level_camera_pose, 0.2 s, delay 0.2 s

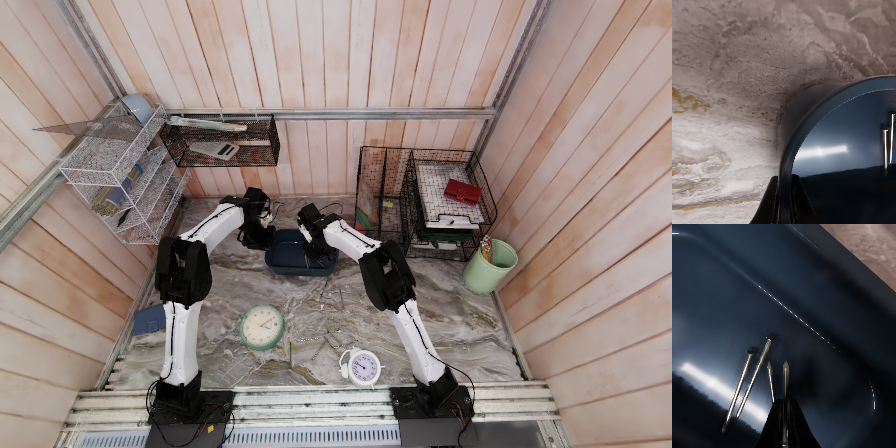R -73 853 567, -18 94 27, 82 -1 58, 2. L -234 827 574, 19 98 11, 98 -18 -5, 5. Camera 882, 0 77 63, 100 1 0
R482713392482594527582499558002 L442707394519598511598482495005

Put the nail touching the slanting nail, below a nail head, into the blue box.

R482712391482595527582499558020 L441708393517598511599483497000
